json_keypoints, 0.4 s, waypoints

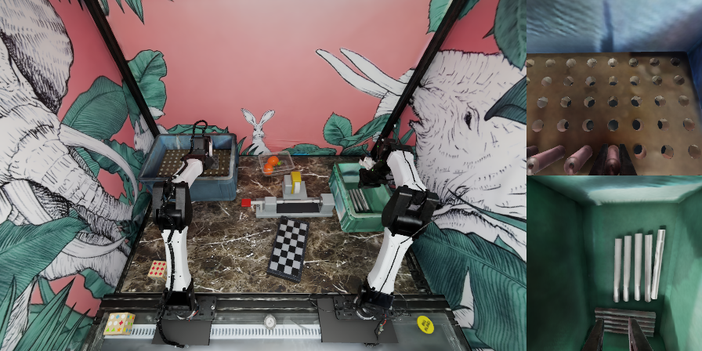R 437 -390 136, 14 14 -98, 1 -99 -14, 21. L 602 296 116, 69 1 -72, 1 -100 -1, 11. Camera -120 43 879, 64 0 -77, 0 -100 0
{"right": {"points": [420.4, -406.2, 253.4, 436.5, -369.3, 138.5, 437.0, -410.3, 132.8]}, "left": {"points": [518.9, 294.8, 202.4, 602.3, 281.0, 115.9, 601.9, 311.9, 116.0]}}

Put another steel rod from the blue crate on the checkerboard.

{"right": {"points": [400.9, -400.0, 331.3, 427.3, -352.5, 220.2, 429.5, -412.0, 211.6]}, "left": {"points": [519.6, 294.3, 285.3, 603.7, 281.9, 199.4, 603.1, 311.2, 199.6]}}
